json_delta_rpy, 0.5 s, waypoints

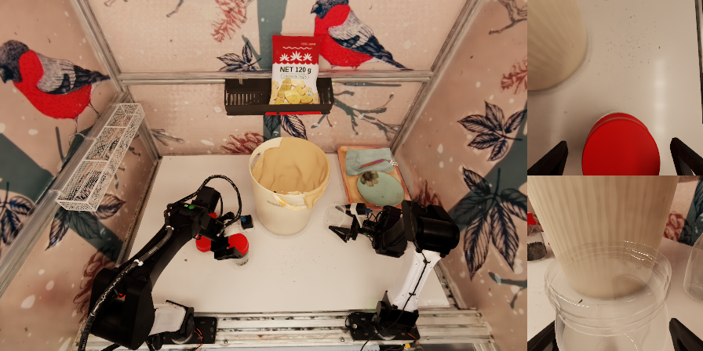R 349 -219 64, 44 89 -10, 90 -44 -2, 93. L 227 140 136, 4 -57 -82, -100 -8 1, 90. Camera -121 60 889, 64 -1 -77, -2 -100 0

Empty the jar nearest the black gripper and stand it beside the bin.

{"right": {"position": {"x": -0.1, "y": 0.0, "z": 0.0}, "rotation": {"roll": 0.0, "pitch": -0.1, "yaw": 0.0}, "grip": 1.00}, "left": {"position": {"x": -1.1, "y": 1.7, "z": -5.8}, "rotation": {"roll": 0.8, "pitch": 0.2, "yaw": 0.6}, "grip": 0.96}}
